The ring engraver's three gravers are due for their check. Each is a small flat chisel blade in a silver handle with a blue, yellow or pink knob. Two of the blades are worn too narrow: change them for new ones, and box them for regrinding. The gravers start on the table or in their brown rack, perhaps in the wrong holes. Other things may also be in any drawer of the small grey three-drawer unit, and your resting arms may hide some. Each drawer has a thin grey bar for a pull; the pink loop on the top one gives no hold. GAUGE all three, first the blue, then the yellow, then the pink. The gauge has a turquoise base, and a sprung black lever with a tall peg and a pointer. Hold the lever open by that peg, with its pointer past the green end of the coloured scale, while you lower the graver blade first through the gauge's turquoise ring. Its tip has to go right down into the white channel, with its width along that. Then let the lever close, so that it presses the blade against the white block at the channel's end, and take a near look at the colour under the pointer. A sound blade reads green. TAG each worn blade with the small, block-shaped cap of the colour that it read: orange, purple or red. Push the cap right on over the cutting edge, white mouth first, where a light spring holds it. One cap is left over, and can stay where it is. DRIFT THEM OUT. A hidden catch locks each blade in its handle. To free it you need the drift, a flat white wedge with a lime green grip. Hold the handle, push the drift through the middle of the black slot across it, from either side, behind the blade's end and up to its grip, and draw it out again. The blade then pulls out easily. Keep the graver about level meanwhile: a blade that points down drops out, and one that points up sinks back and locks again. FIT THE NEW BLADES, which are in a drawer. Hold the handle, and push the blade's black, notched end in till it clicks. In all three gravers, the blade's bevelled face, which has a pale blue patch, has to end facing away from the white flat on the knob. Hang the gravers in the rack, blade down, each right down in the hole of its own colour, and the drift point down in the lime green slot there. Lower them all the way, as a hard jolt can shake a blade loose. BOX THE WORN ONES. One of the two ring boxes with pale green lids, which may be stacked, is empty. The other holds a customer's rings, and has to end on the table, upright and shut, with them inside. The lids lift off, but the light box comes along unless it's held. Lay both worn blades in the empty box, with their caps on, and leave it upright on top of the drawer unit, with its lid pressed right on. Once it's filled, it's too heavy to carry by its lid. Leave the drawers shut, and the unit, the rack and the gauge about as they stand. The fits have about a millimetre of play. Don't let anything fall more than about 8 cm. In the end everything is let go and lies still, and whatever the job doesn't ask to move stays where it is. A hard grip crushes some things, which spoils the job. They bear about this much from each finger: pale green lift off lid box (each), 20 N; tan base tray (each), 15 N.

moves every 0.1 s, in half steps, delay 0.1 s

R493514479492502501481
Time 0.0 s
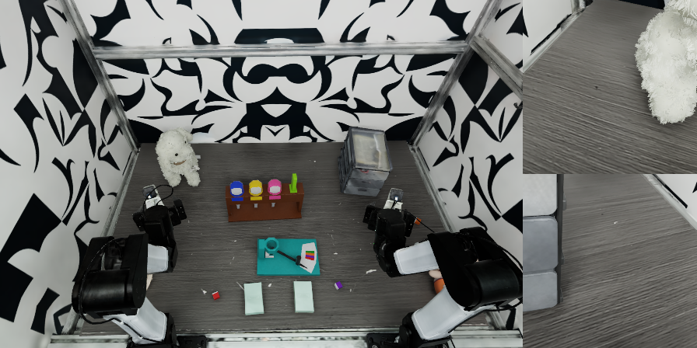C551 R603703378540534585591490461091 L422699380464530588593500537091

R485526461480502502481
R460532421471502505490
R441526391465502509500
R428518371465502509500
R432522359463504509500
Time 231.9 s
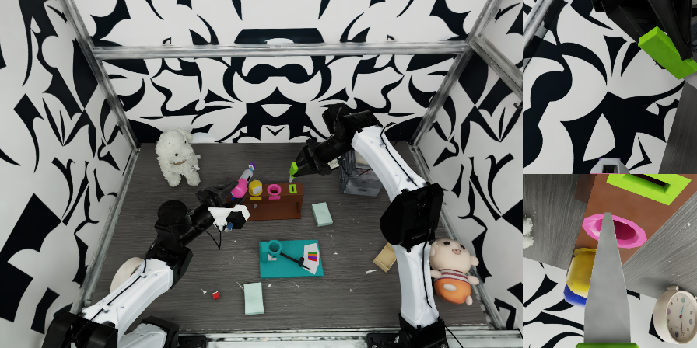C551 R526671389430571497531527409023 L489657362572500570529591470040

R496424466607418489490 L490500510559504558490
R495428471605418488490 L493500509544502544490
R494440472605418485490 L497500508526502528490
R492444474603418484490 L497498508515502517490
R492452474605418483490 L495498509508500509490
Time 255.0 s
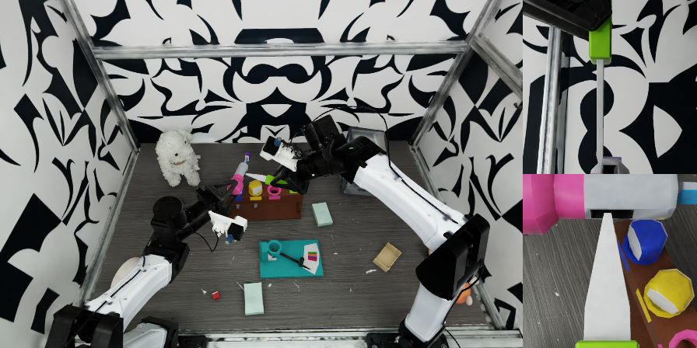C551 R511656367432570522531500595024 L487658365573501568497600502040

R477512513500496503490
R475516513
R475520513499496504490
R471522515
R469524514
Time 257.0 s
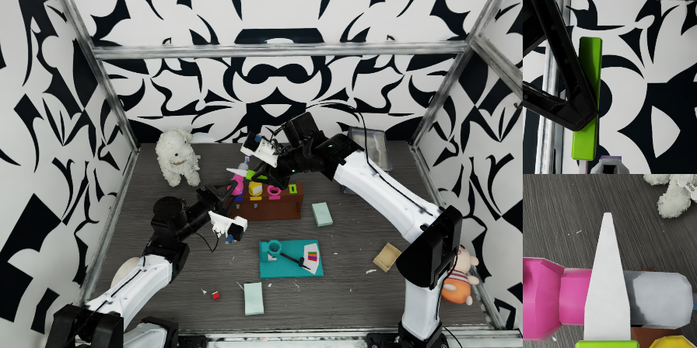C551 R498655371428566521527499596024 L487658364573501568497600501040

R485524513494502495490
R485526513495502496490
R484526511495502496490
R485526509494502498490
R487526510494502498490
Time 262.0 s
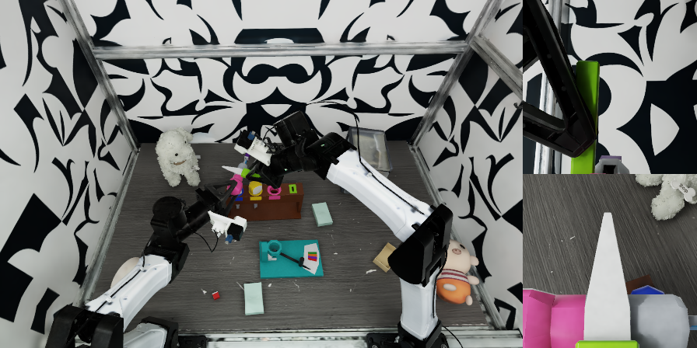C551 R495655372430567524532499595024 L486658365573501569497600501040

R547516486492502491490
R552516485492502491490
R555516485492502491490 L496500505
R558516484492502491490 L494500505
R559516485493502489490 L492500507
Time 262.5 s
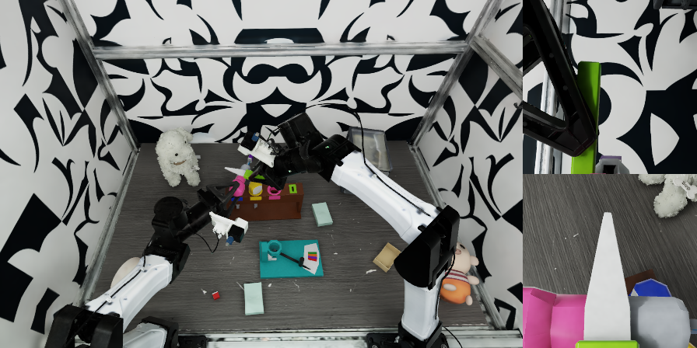C551 R497655371429566523531500595024 L488658363575501566497600501040

R562516485493502489490 L491500508500494500490
R563516483491502488490 L491500508500494500490
R565516482491502488490 L491500508500494500490
R563518481491502488490 L491502508499494502490
R563518478491502488490 L492504507
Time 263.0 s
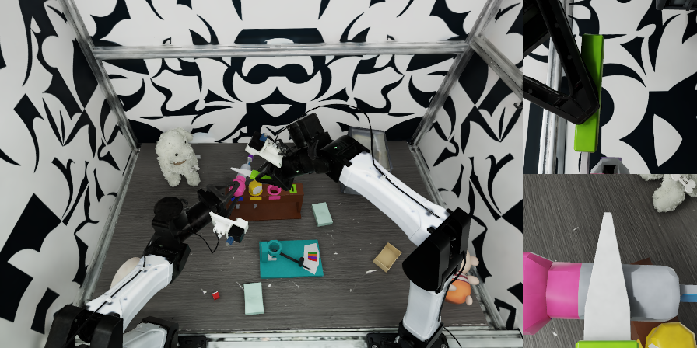C551 R501655370428566523530500595024 L488658363575501566497600502040

R563518478491502488490 L494504505
R561518477491502488490 L495504504
R561518477491502488490 L498504503
R561516477491502488490
R561514477491502488490
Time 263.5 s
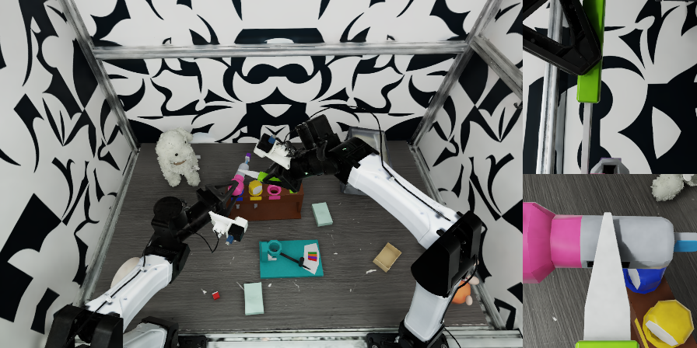C551 R506656369429566522530500595024 L487658364573501568497600502040

R553512478491504488490
R547512478491504488490
R536504480493502492490 L508506493497506500490
R517472491505500504490 L511546489483508502490
R509458502511498509490 L513580493471508505490
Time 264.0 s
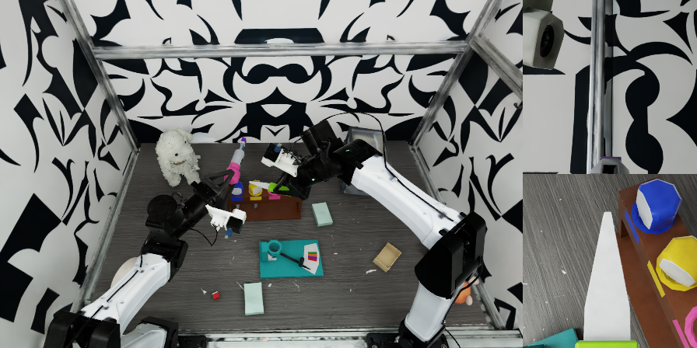C551 R513663366436575518533506594024 L485647365570490570499599515040

R508456503513498510490 L512584494468508505490
R505456504513498510490 L510578497469506504490
R503456500513498510490 L506564499474504505490
R497460498510498510490 L503540500482502501490
R497472498507498508490 L501518498490500500490
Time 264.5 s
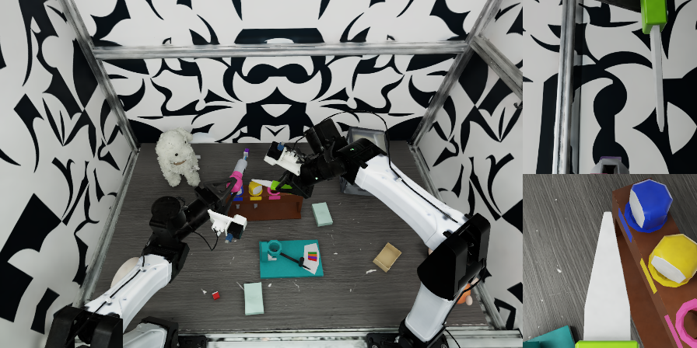C551 R515660366435574520533503594024 L486656365572499569497600505040

R496490499 L501506498
R496504502
R497506500
R497506500 L500496500
R499508502 L500496500
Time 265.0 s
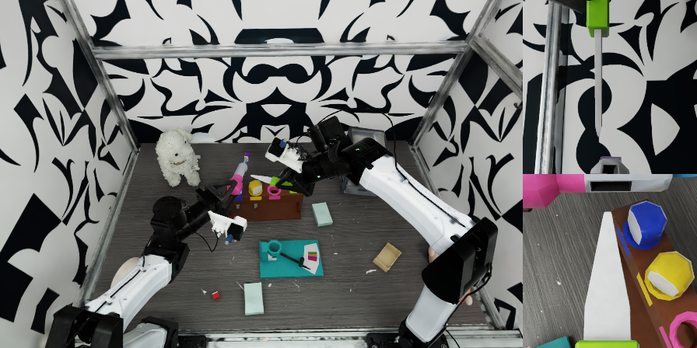C551 R514657366433571522532502595024 L486658365573502569497600501040

R499508502 L500496500
R499508502 L499496502
R499508502 L499494502
R499508502 L499494502
R499508502 L499494502
R499506502 L499494502
R499506502 L499494502
R499506502 L500494500
R499506502 L500496500
R500502500 L500496500
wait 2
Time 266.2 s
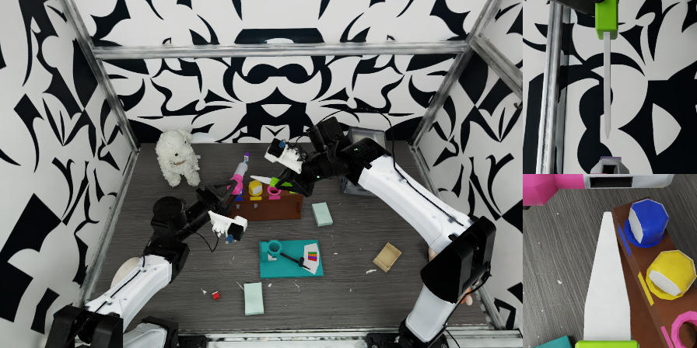C551 R514658366433571521532502595024 L486658365572501569497600502040

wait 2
R498494499
R496488499500500503490
R489474501501500506490
R483462502502500507490
R482458504504500508490
R485460503504500508490
R491474498
R492480497
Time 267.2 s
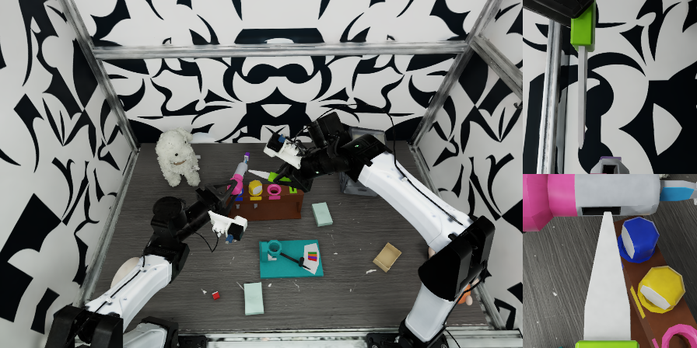C551 R513654368432569523532501595024 L486658365572501569497600502040

R492484497
R492484497
R492484497
R494484495
R494486495
R496492495
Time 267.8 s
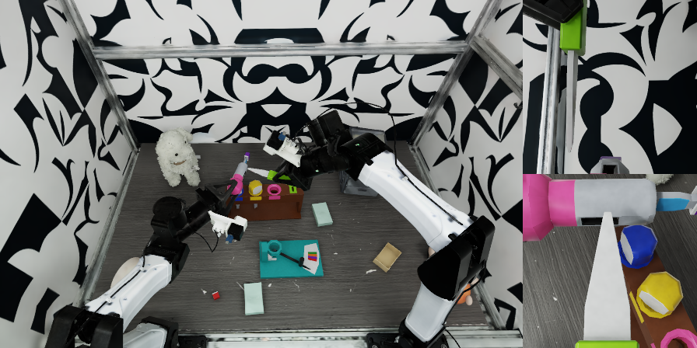C551 R512653368431568523533501595024 L486658365572501569497600502040

R498496496
hold
hold
hold
hold
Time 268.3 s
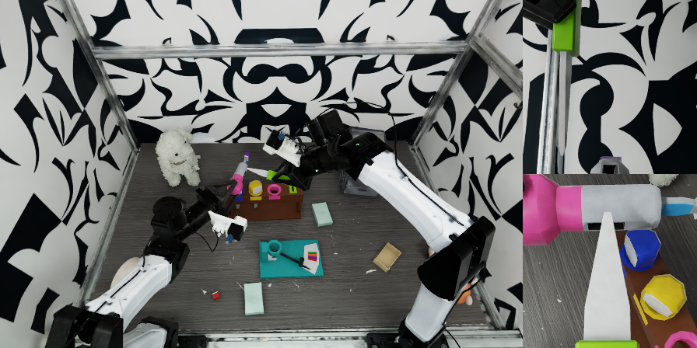C551 R512652368430568522532502595024 L486658365572501569497600502040

R499506502
R499510502500500497490
R497518500
R497522500499498494490
R499528502
R499534504499498494490
R500538503498498493490
R500542503499498492490
R500538503499498492490
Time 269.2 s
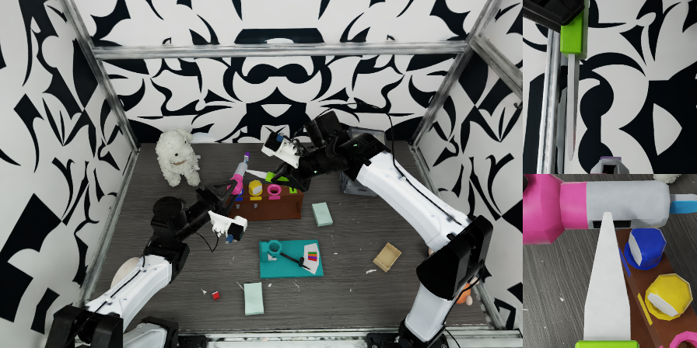C551 R511653367431569521532503595024 L486658365572501569497600502040

R500532503501498493490
R502526504
R504524505
R504524505
R504524505
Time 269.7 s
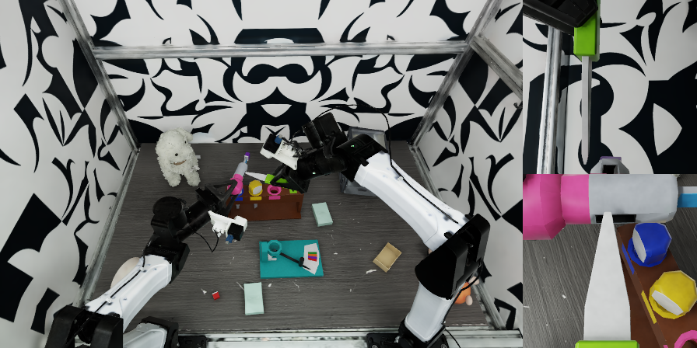C551 R511655367431570520531503595024 L486658365572501569497600502040

R504522505
R504514505
R502506504
hold
hold
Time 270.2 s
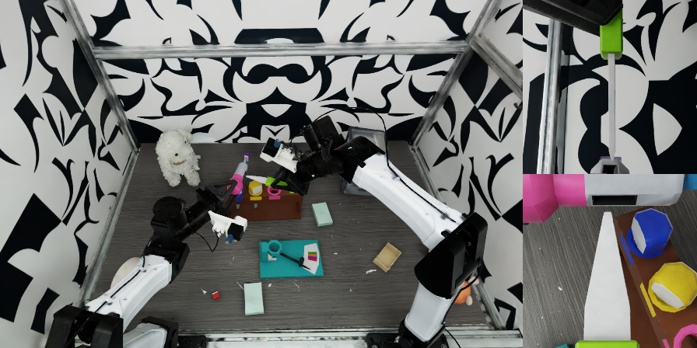C551 R511658367433571520531502595024 L486658365572501569497600502040

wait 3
R497498500
R494500501
R494498501
R496498502
R495498504
R492496504
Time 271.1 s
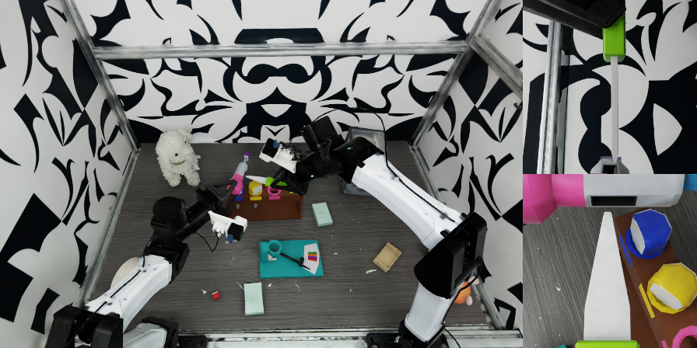C551 R511659367433572520531502595024 L486658365572501569497600502040

R491496505
R489492504
R489486507502498504490
R489480507504498505490
R485480509505498506490
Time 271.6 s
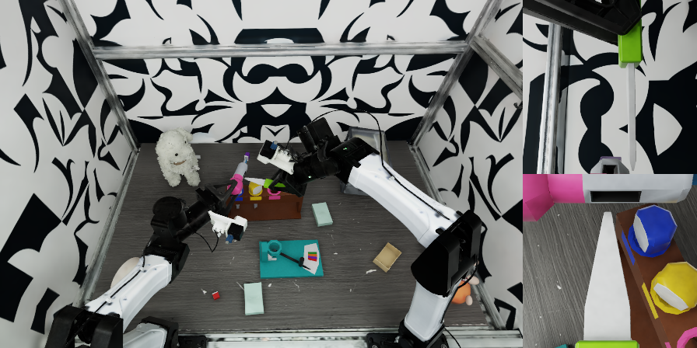C551 R510660368434573519530502595024 L486658365572501569497600502040

R483480509505498509490
R480482510505496509490
R479484507504496508490
R478486506502496507490
R474484505502496507490
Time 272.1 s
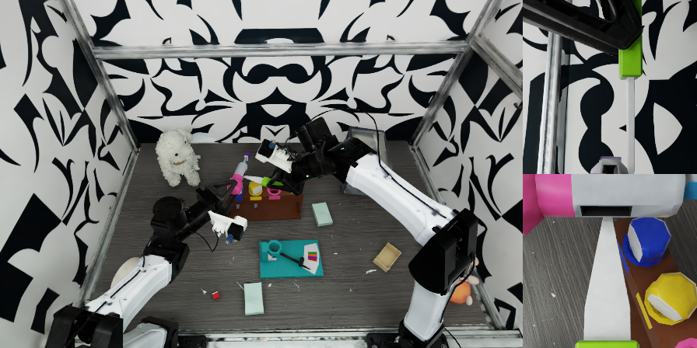C551 R508661369433572520530501595024 L486658365572501569497600502040

R474478505502498507490
R474476505504498508490
R475476506502500507490
R477478507502500507490
R475476509501500506490
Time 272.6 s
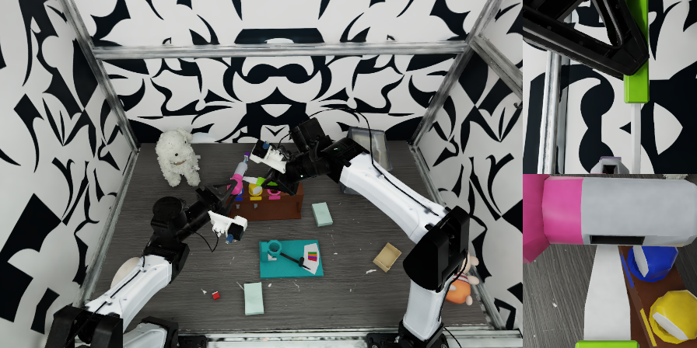C551 R504661370432571519528501596024 L486658365572501569497600502040

R477478507
R478478508
R479478504
R481478505
R481478505
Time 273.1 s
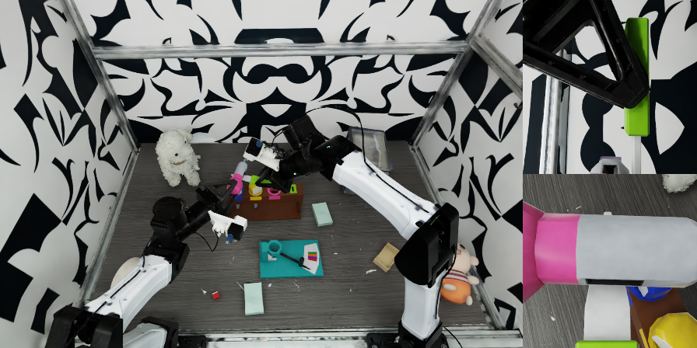C551 R500661371432570519527501596024 L486657365572500569497600502040

R481478505
R479478504
R482478504
R485480503
R488480503
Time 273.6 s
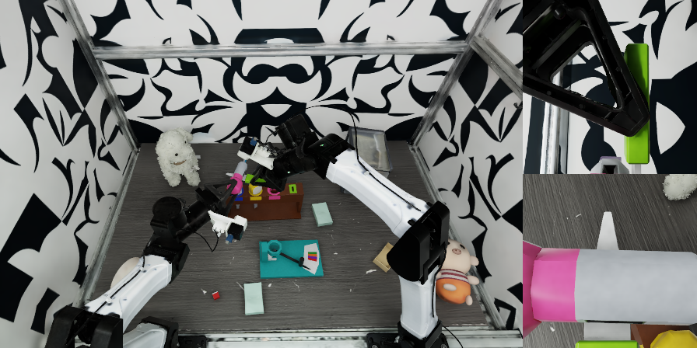C551 R497661372432571519527501596024 L486657365572500569497600503040

R490480503
R489478504
R488478503
R490478503501502506490
R493478502502502507490
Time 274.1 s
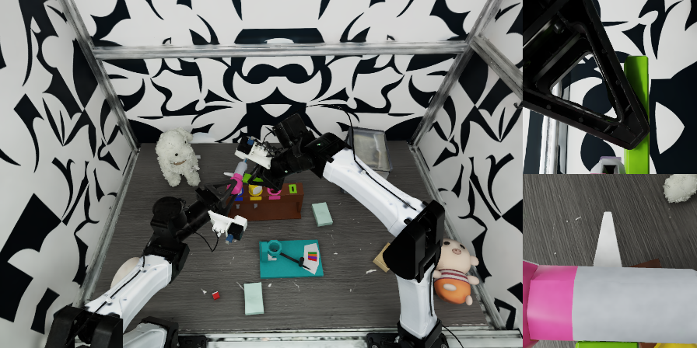C551 R496661372432571519527501596024 L486657365572500569497600502040

R494478501502502507490
R494478501502502507490
R494478501502502507490
R494478501504502505490
R496478502504500505490
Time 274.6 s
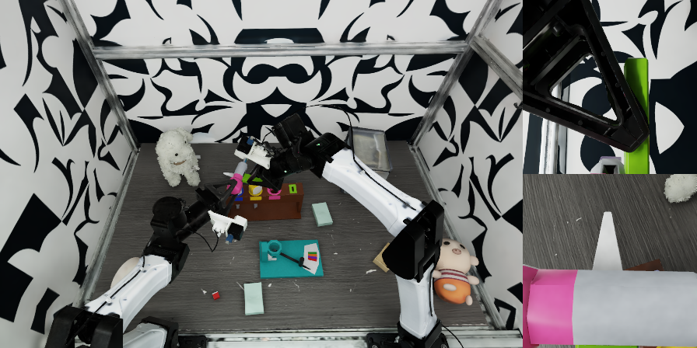C551 R495661372432571519528502596024 L486657365572500569497600502040

R496478502504500505490
R496480502504500505490
R496480502504500505490
R496480502505498504490
R497480500505498504490
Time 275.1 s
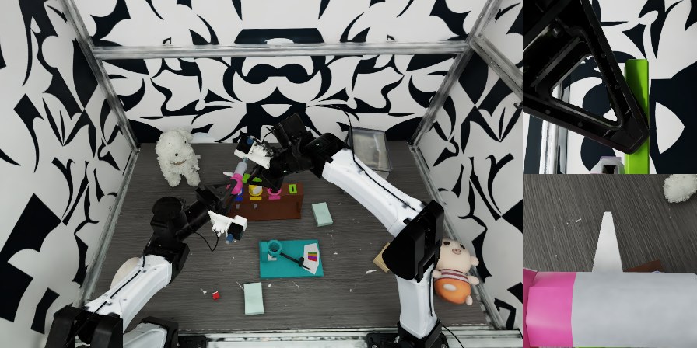C551 R495661372432571519529502596024 L486657365572500569497600503040

R497484500 L500504500
R498492499 L500512500
R498494499 L501514498
R498494499 L501514498
R498494499 L501512498
R498494499 L501512498
R498494499 L501512498
R498494499 L501512498
R498494499 L501512498
R500496500 L500512500
R498496499 L500512500
L500512500
L500512500
R504498498498504499490 L500512500
R511500496496510495490 L500512500
R511496496498510493490 L500510500
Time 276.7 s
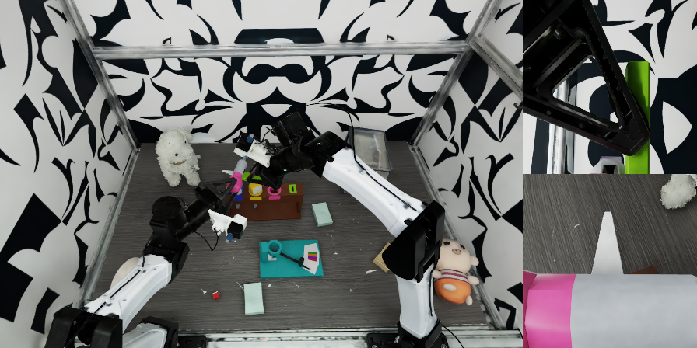C551 R495659373431570520528501596024 L486656365572499569498600504040

R511492493498512493490 L500508500
R509490495498510496490 L499506502
R507490498498508499490 L496506502
R507490498498506499490 L496506502
R507490498498506499490 L498506503
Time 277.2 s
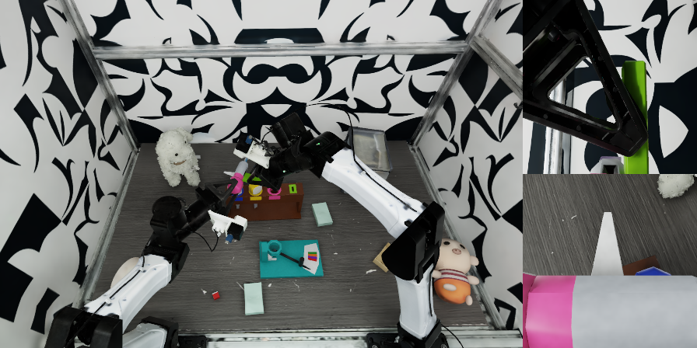C551 R496660372434572521531501595024 L487656364573500568497600503040

R506490499 L499506502
R504490501 L498506503
R506492499 L498506503
R507492501 L498506503
R510492500 L499506502
